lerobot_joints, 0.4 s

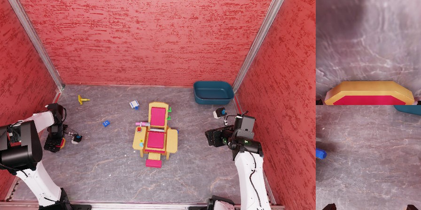R joints -14 60 51 -40 -21 -22, 295 -316 186, 68 20 -71, 27 -96 0, 65. L joints 16 108 67 -45 -19 104, 315 447 16, -2 33 -94, -100 -5 0, 88. Camera -117 -55 872, 63 -1 -78, 1 -100 2
{"right_j1.pos": -13.7, "right_j2.pos": 60.4, "right_j3.pos": 50.9, "right_j4.pos": -39.9, "right_j5.pos": -21.3, "right_j6.pos": -21.7, "right_grip.pos": 73, "left_j1.pos": 15.8, "left_j2.pos": 108.0, "left_j3.pos": 67.0, "left_j4.pos": -44.8, "left_j5.pos": -18.8, "left_j6.pos": 103.5, "left_grip.pos": 99}

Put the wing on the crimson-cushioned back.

{"right_j1.pos": -13.7, "right_j2.pos": 60.4, "right_j3.pos": 50.9, "right_j4.pos": -39.9, "right_j5.pos": -21.3, "right_j6.pos": -21.7, "right_grip.pos": 75, "left_j1.pos": 15.8, "left_j2.pos": 108.0, "left_j3.pos": 67.0, "left_j4.pos": -44.7, "left_j5.pos": -18.8, "left_j6.pos": 103.5, "left_grip.pos": 67}
